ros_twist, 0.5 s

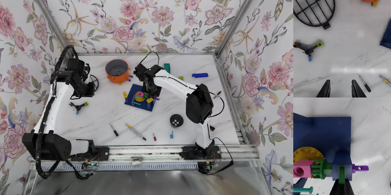R 319 -37 115, 19 -6 -98, -33 -95 0, 7. L 268 295 211, 31 1 -95, 0 -100 -1, 31. Camera -159 4 903, 50 -1 -87, -1 -100 0

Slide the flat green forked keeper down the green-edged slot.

right_twist: {linear: {x: 0.001, y: 0.000, z: 0.001}, angular: {x: 0.00, y: 0.00, z: 0.00}}
right_gripper: {position: 0.000}
left_twist: {linear: {x: 0.000, y: 0.000, z: 0.000}, angular: {x: 0.00, y: 0.00, z: 0.00}}
left_gripper: {position: 0.030}
